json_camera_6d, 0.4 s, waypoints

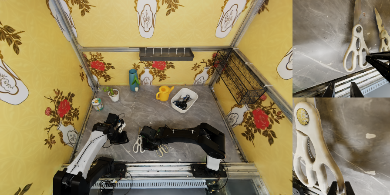R -6 340 818, -37 62 70, 93 24 27, 9. L -131 278 773, 42 53 74, 91 -23 -35, 20. Camera 888, -1 -63 -77
{"right": {"position": [-0.006, 0.340, 0.818], "rotation": [0.000, -0.748, 0.664, 0.930, 0.244, 0.275], "gripper": 0.009}, "left": {"position": [-0.131, 0.278, 0.773], "rotation": [0.016, -0.818, 0.574, 0.907, -0.229, -0.353], "gripper": 0.020}}

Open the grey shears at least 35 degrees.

{"right": {"position": [-0.004, 0.351, 0.838], "rotation": [0.011, -0.766, 0.643, 0.937, 0.232, 0.260], "gripper": 0.000}, "left": {"position": [-0.135, 0.298, 0.770], "rotation": [0.008, -0.762, 0.647, 0.911, -0.261, -0.320], "gripper": 0.019}}
